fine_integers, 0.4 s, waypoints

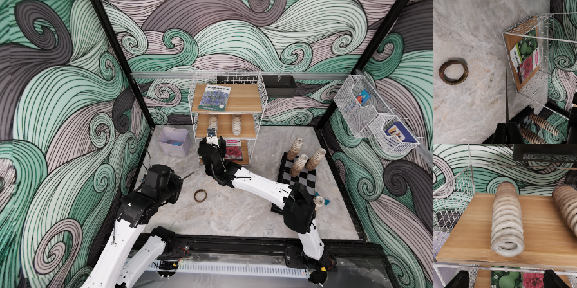R 406 130 280, 98 10 -18, 10 -99 3, 65. L 204 246 246, 68 -19 -71, 69 -19 70, 3. Camera -101 60 897, 61 7 -79, 8 -100 -2
40577,12982,27961,-23771,-1512,-19785,6519,20365,24563,24613,19484,14858,6023,278

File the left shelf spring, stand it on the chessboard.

40589,12967,28276,-23592,-1386,-19853,6602,20363,24563,24610,19501,14871,6008,0
